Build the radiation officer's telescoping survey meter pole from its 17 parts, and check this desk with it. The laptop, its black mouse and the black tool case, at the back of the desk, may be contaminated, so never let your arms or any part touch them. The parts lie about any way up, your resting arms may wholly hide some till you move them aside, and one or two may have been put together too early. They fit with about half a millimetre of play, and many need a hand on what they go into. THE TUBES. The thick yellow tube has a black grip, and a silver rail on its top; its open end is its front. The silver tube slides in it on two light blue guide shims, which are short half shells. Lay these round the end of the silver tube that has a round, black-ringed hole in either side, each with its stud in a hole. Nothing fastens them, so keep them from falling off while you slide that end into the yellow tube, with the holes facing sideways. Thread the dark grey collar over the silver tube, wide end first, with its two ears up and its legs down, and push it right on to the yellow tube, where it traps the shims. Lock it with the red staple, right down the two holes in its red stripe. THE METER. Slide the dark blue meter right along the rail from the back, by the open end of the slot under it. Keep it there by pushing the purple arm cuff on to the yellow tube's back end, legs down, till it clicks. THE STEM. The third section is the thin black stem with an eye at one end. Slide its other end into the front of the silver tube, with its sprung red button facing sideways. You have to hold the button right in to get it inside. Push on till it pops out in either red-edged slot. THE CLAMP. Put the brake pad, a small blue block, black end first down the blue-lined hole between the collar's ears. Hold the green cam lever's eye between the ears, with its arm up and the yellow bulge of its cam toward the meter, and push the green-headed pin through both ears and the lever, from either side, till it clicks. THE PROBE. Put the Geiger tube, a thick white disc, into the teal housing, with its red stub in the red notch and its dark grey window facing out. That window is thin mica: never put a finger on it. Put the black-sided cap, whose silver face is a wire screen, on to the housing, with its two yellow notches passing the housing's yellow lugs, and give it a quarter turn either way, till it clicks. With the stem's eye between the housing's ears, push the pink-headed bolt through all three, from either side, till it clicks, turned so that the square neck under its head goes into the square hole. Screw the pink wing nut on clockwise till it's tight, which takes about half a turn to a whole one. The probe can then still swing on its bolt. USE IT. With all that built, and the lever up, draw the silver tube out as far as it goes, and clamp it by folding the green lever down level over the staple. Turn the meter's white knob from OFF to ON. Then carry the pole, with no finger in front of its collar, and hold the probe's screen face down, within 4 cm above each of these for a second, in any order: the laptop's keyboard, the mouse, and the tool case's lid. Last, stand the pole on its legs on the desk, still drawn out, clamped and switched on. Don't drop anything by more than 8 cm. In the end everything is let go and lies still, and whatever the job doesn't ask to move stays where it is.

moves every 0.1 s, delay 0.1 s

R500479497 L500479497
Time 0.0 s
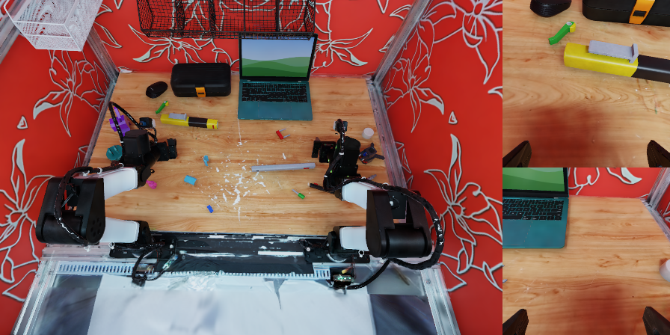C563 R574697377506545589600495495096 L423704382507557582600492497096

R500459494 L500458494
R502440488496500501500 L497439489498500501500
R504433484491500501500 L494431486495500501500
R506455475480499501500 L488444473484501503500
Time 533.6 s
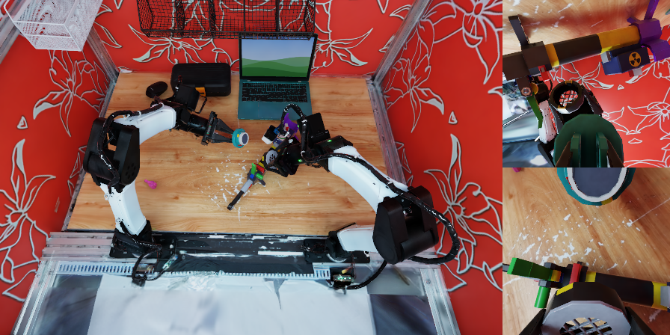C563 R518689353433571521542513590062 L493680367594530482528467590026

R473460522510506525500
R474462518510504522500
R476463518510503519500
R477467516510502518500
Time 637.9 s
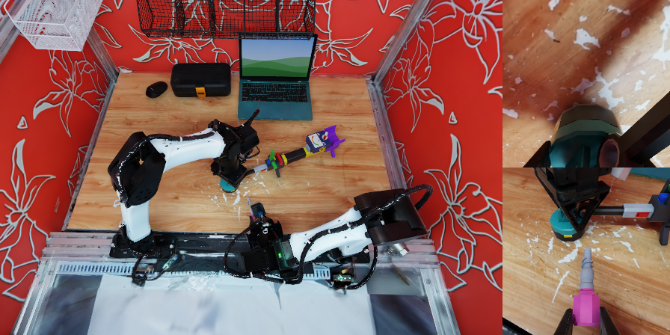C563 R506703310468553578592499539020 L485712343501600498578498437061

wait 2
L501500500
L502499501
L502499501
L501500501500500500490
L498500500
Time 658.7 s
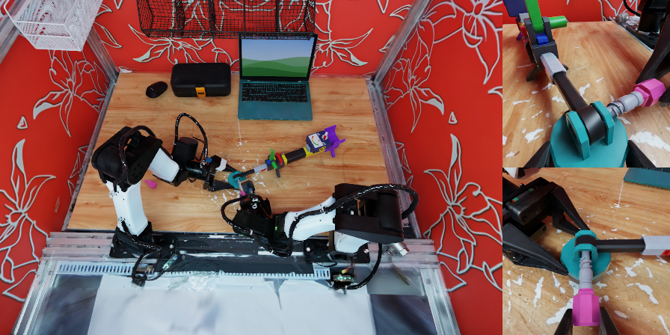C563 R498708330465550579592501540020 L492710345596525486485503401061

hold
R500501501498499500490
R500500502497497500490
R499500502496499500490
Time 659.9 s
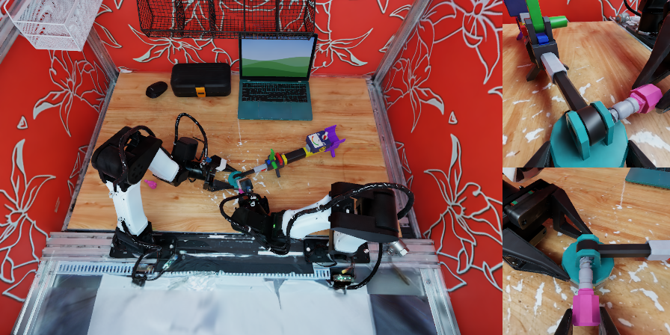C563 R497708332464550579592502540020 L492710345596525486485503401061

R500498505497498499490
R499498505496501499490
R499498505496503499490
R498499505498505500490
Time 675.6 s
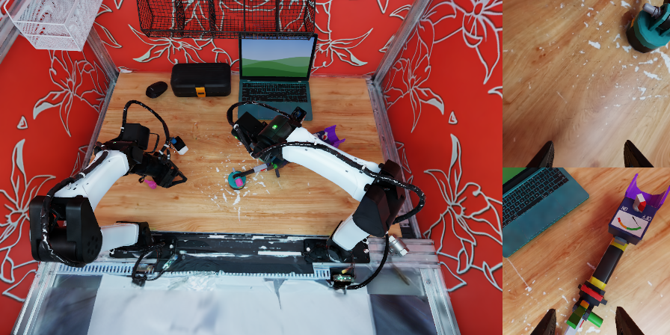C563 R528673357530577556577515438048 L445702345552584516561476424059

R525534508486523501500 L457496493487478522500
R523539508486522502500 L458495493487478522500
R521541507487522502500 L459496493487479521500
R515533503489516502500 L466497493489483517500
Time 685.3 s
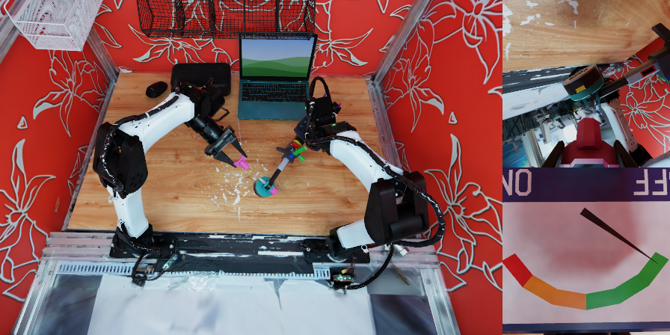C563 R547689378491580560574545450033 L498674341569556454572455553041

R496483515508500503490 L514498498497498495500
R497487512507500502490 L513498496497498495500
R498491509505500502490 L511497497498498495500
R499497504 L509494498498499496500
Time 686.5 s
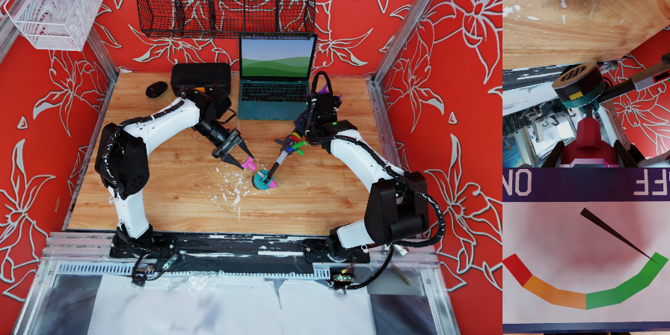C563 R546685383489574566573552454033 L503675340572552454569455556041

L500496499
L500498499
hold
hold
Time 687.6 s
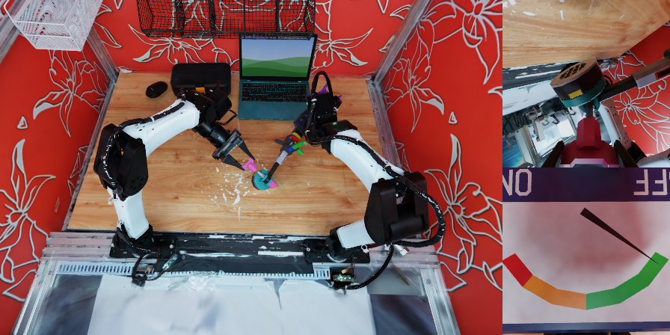C563 R546685383489574566573552454033 L503675339573550453569453556042

L505501498
L503501499
hold
hold
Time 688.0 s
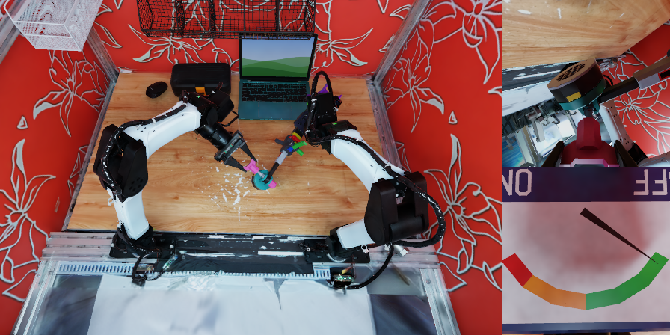C563 R546685383489574566573552454033 L505676338573550453568453556042

hold
hold
hold
hold
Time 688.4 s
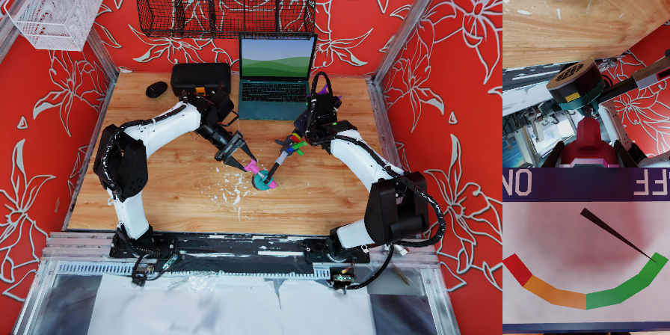C563 R546685383489574566573551454033 L505676338573550453568453556042

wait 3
L501501499
L502502499
L502502498
L503502498
L504502498
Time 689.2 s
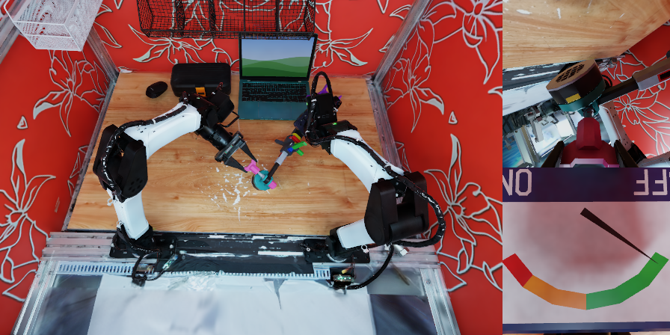C563 R546685383489574566573551454033 L505676338573550453568453556042

L505502498
L505503498
L505503498
L505503498
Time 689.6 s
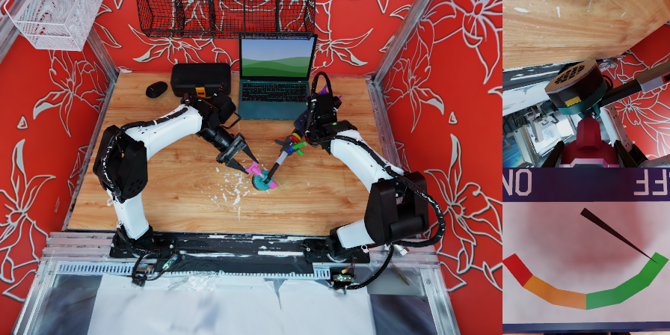C563 R546685383489574566573551454033 L506677337573550453568453556042

L505502498
L505503498
L506503498
L506503499
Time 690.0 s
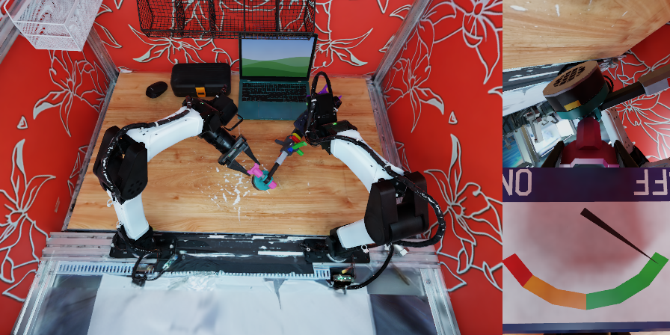C563 R546685383489574566573551454033 L507678336573549453568453556042

L504502499
L502502500
hold
hold
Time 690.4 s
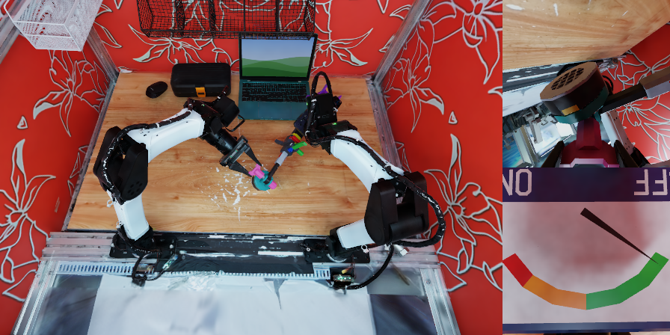C563 R546685383489574566573551454033 L508678336573549453568453557042

hold
L501501499506504497500
L500501499511508493500
L500501499516511490500
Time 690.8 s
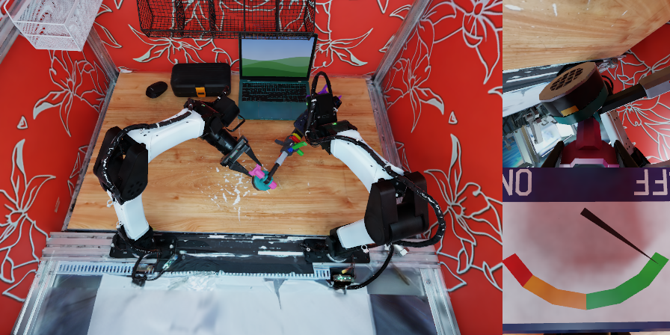C563 R546685383489574566573551454033 L509678335573549453568451555042

L500502499519513489500
L500502499521514488500
L500502499522514488500
L500502499522514488500
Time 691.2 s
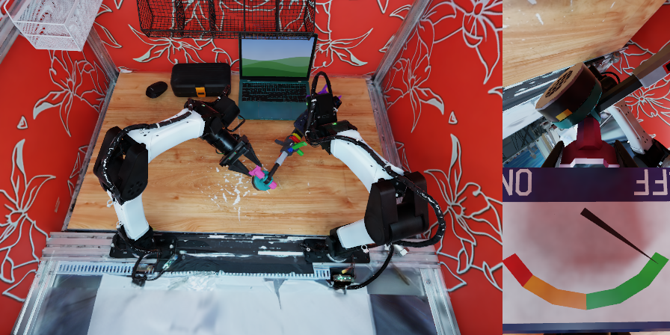C563 R546685383489574566573551454033 L509678335574549453567437539042

L500502500522515487500
L500502500523515487500
L500502500523515487500
L500502500523515488500
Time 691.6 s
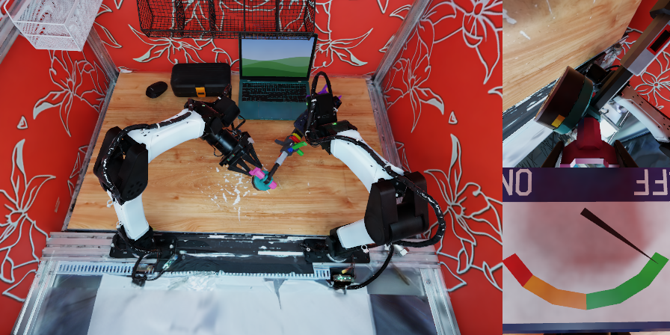C563 R546685383489574566573551454033 L509679335574549453562423517042

L499502500523514488500
L499502501523514488500
L499503501524515488500
L499503501524515488500
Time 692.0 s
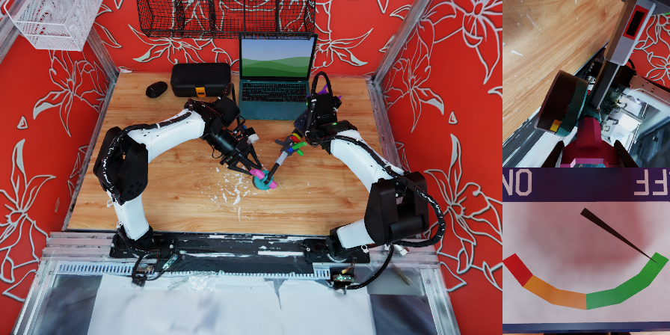C563 R546685383489574566573551454033 L509679335574548453552415495042

L499503501524515488500
L499503501524515488500
L500503501524515488500
L500503501524515488500
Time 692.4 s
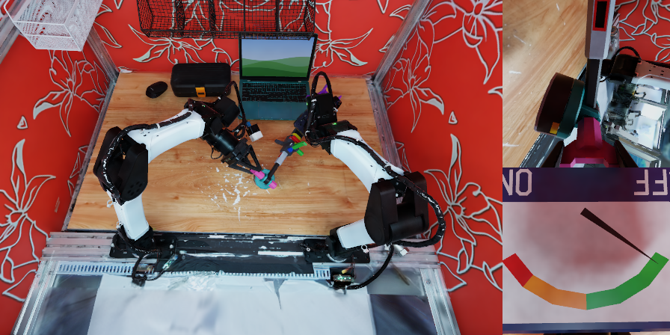C563 R546685383489574566573551454033 L509679335574548453539412472042

L499503501524514488500
L499504501525514488500
L499504501525515488500
L499504501525515488500
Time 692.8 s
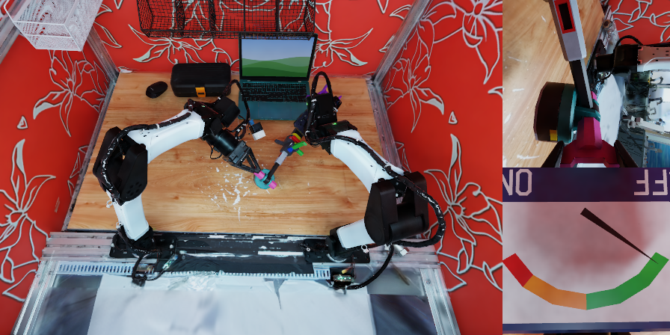C563 R546685383489574566572551454033 L509679335574548453523416451042

L499504501525515488500
L499504501524515488500
L499504501525514488500
L499504501525514488500
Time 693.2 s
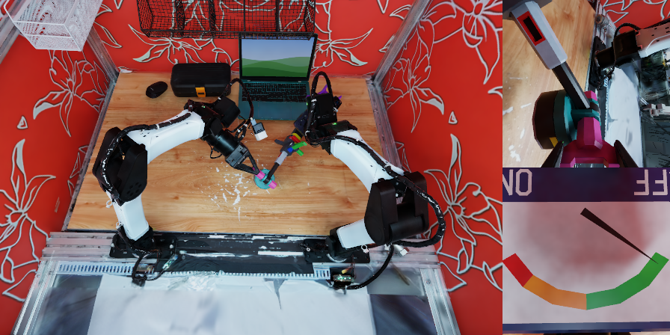C563 R546685383489574566572552454033 L509679335574548453505426433042

L499504501525514489500
L499504502524515489500
L499504502524515489500
L499504502524515489500
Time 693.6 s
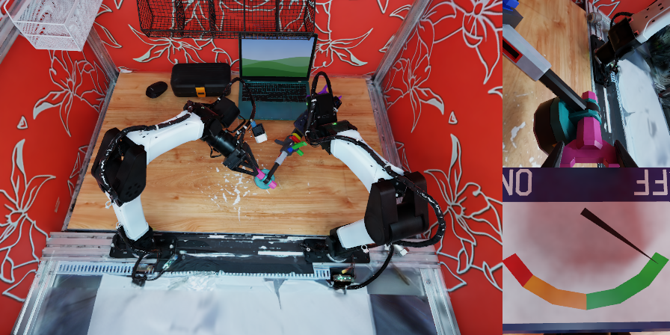C563 R546685383489574566572552454033 L509679335574548453487441420042

L499504502524514489500
L499504502524514489500
L499504502525514489500
L499504502525515488500
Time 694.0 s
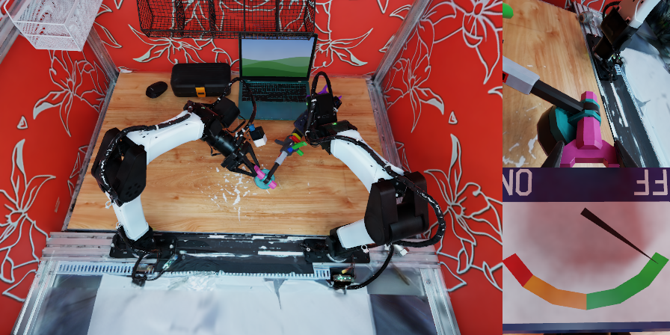C563 R546685383489574566572552454033 L509679335574548453470460413042

L499504502525515488500
L499504502525514488500
L499504502524514488500
L499504502524514488500
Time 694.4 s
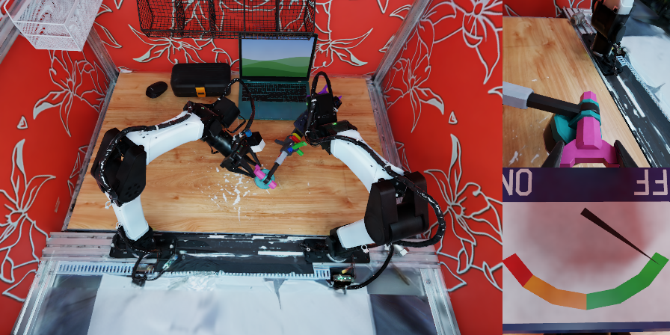C563 R546685383489574566572552454033 L509679335574548453455483412042

L499504502524514489500
L499504501524514488500
L499504501524514488500
L498504502525514488500
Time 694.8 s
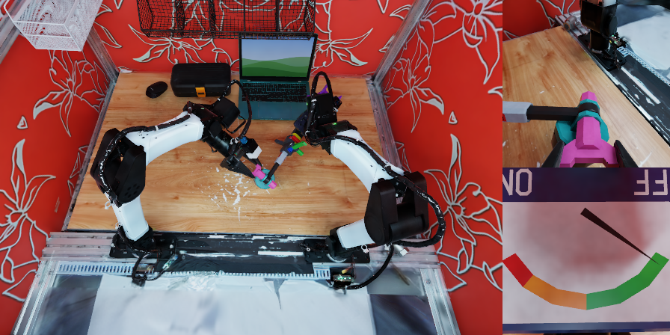C563 R546685383489574566572551454033 L509679335574548453444506418042

L498504502524514489500
L499504502524514489500
L498504502524514489500
L499504502524514488500
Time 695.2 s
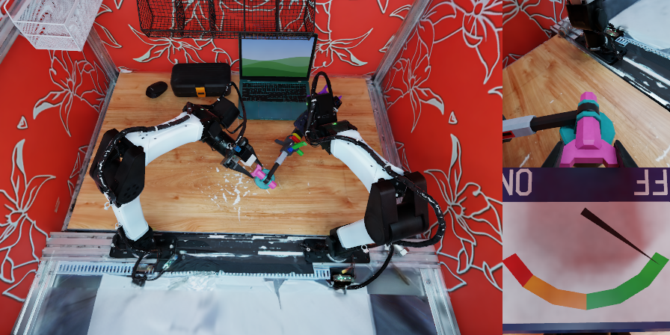C563 R546685383489574566572551454033 L509679335574548453436530429042

L498504502524514488500
L498504502518511492500
L498503502512507495500
L498503502507504498500
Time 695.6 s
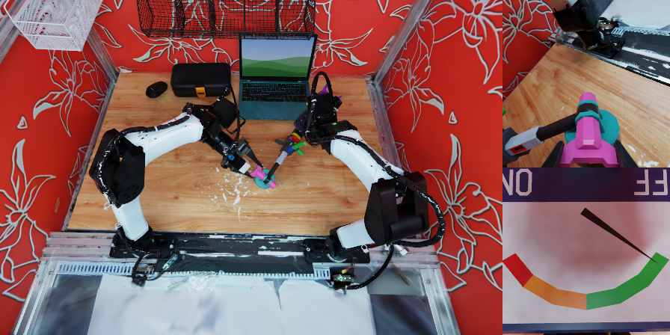C563 R546685383489574566572551454033 L510679336574548453433549444042

L498503502504502500500
L498503502
L498503502
L498503502
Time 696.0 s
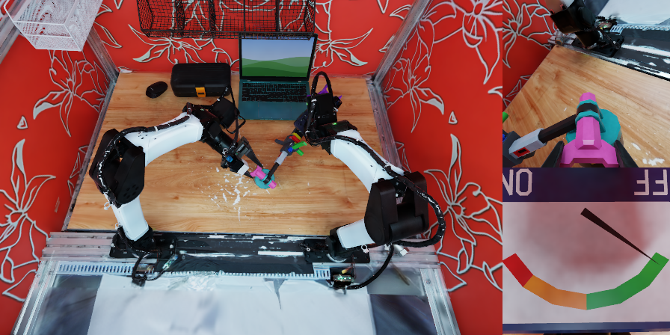C563 R546685383489574566572551454033 L510679336574548453433553448042

L499503501
L499503501
L499503501
L499503501
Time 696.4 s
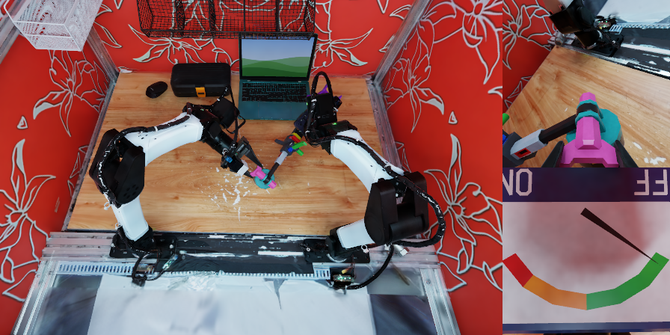C563 R546685383489574566572551454033 L510679336574549453433554449041

L499503500
L499503500
L499503500
L500502500
L500500500500500500500
L500500500500500500519
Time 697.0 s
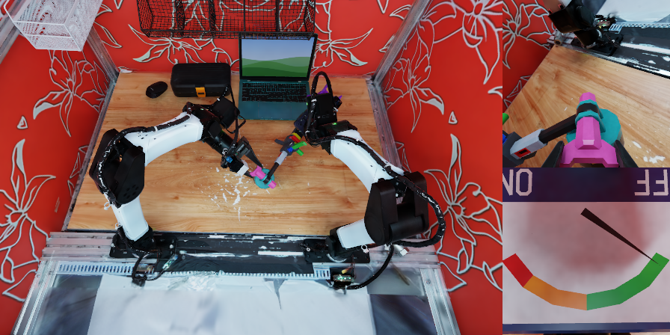C563 R546685383489574566572551454033 L509679336574549454432553449041

L500500500500500500519
L501499500500500499512
L503497501500500497500
L503496501500501496500
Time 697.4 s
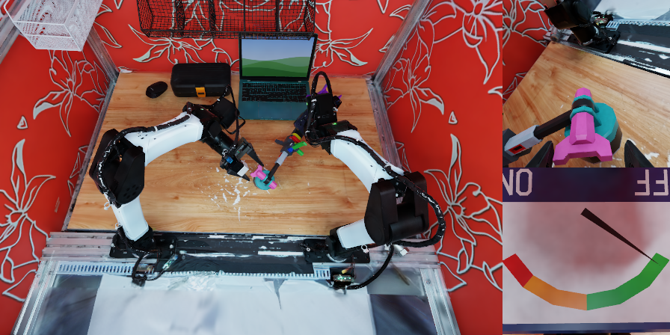C563 R546685383489574566573551455033 L509680336572552454431551449059

L503496501500501496500
L503496500494497500500
L503496500488493503500
L503496500483489507500
L503497500479487509500
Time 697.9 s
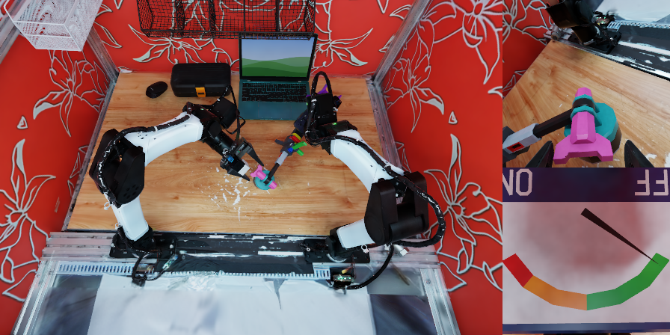C563 R546685383489574566573551455033 L509680336572552454431547444059

L503497499478486510500
L502497500477485510500
L502497500477485510500
L501497500477485511500
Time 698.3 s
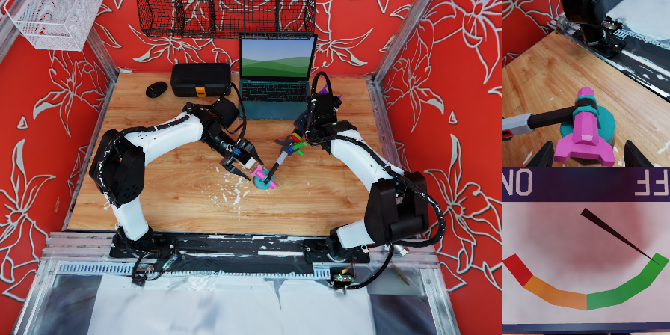C563 R546685383489574566573551455033 L509680336573551454436528428059

L501497499477485511500
L501497499476485511500
L501497499476485511500
L501498499476485512500
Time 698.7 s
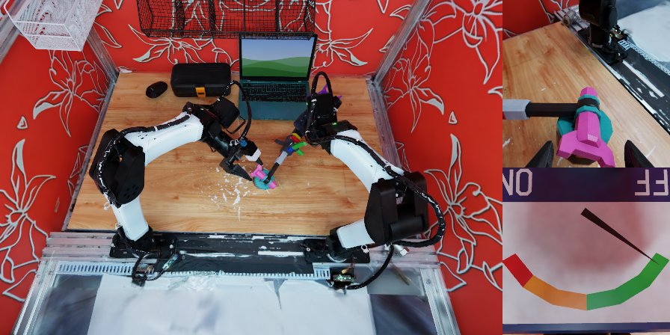C563 R546685383489574566573551454033 L509680336573551455445505417059

L501498499476485512500
L501498499476485512500
L501498499476485512500
L501498499477485512500
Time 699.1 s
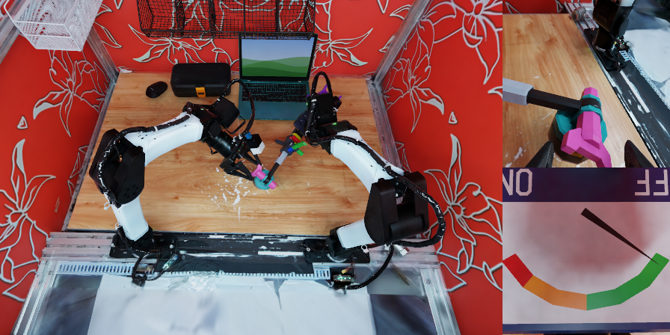C563 R546685383489574566573551454033 L509681336573551455459481411059

L501498499477485512500
L501498500477485512500
L501498500477485512500
L501498500477485512500
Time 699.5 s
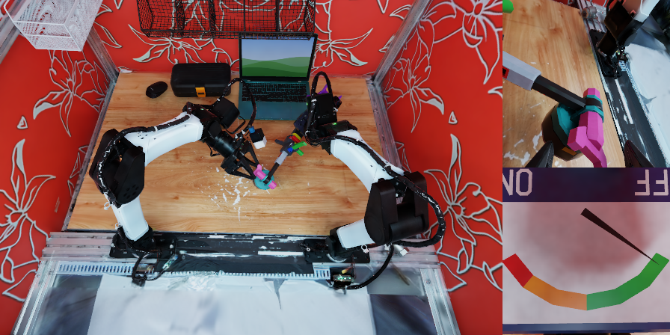C563 R546685383489574566573551454033 L509681336573551455475458413059

L501497500477485512500
L501497500477485512500
L501497500477485512500
L502497500477485512500
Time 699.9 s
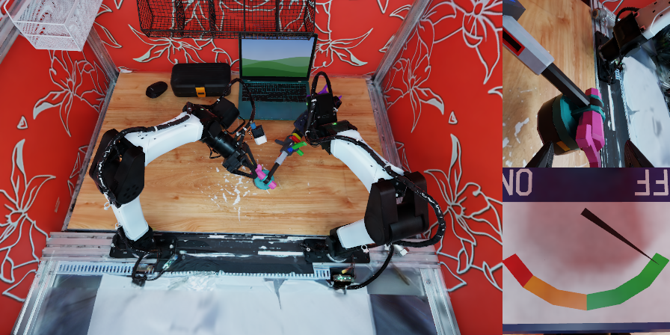C563 R546685383489574566573551454033 L508681335573551455494439421059

L502497501477485512500
L502497501477485512500
L502497501478485512500
L502497501478485512500
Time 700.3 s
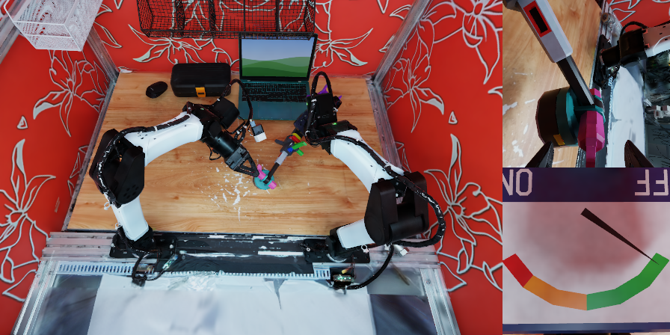C563 R546685383489574566573551454033 L508680335573551455514424436059

L503497501477485512500
L503497501477485512500
L503497501478485512500
L503498501477486512500
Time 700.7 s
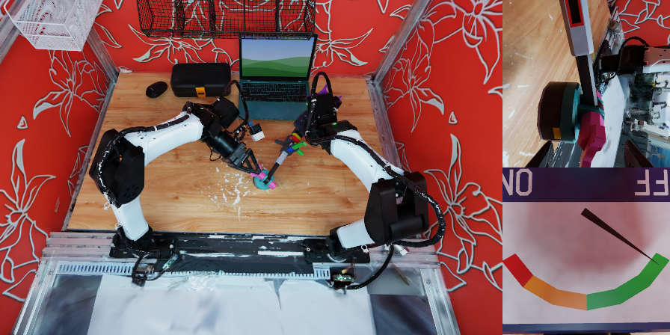C563 R546685383489574566573551454033 L508680335573551455532416456059

L503498501477486512500
L503498501477486512500
L502499501477485512500
L502499500477485512500
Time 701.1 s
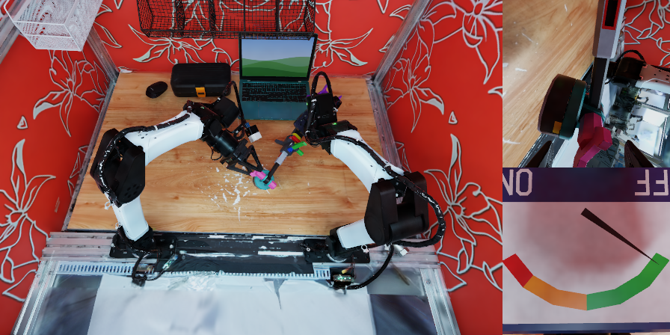C563 R546685383489574566573551454033 L508680335573552455547414478059

L503499501477485512500
L503499501477485512500
L503499501477485512500
L503499501477486512500
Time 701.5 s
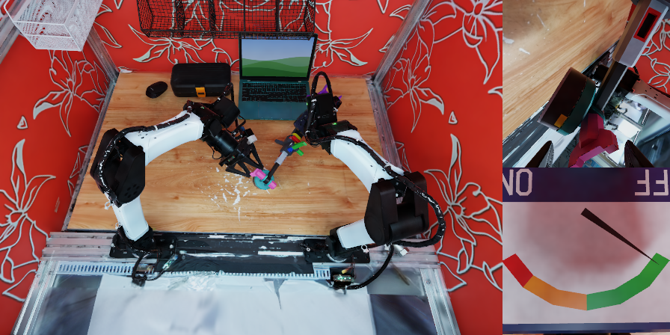C563 R546685383489574566573551454033 L508680335573552455559419503059

L503499501477486512500
L503498501476485512500
L503499500476485512500
L503498500476485512500
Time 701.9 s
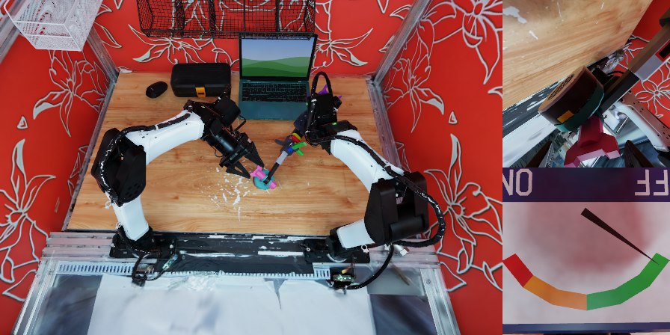C563 R546685383489574566573551454033 L509679335573552455567430527059

L503498500476485512500
L503499500476485512500
L503499501476485512500
L503499501476485512500
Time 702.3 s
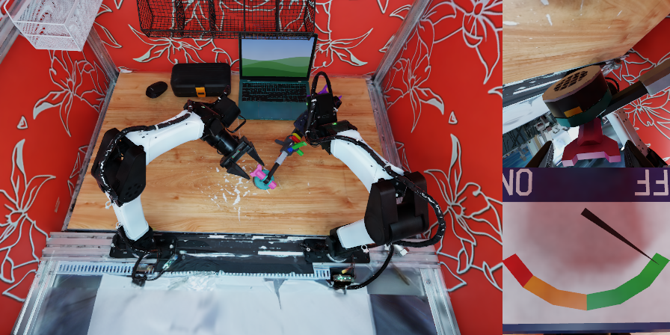C563 R546685383489574566573551454033 L509679335573552455569447549059

L503499501482489509500
L502499501488493505500
L502499500493497502500
L502499500495498501500
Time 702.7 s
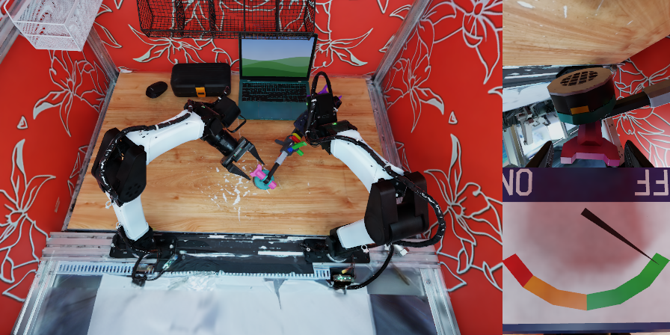C563 R546685383489574566573551454033 L509679335573552455567461563059

L502499500496499501500
L502499500497499500500
hold
hold
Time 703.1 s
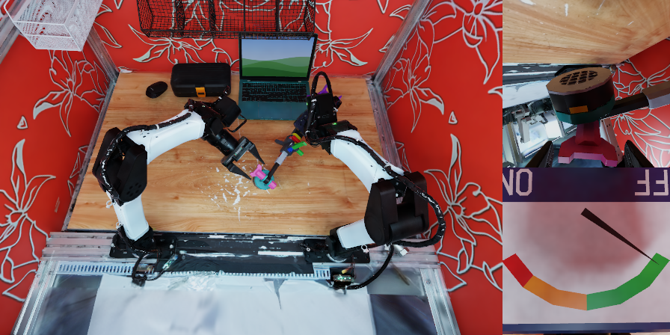C563 R546685383489574566573551454033 L509679335573552455567463565059

hold
hold
hold
L500502500502502498500
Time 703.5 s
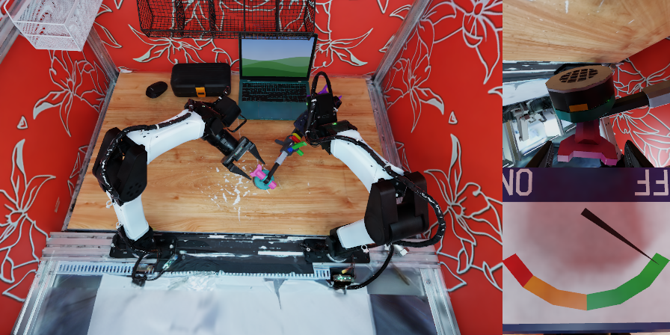C563 R546685383489574566573551454033 L509679335573551454566463565059

L500503500504504496500
L500504500506505494500
L499504501508506492500
L499503501507505493474
L499504500505504496474
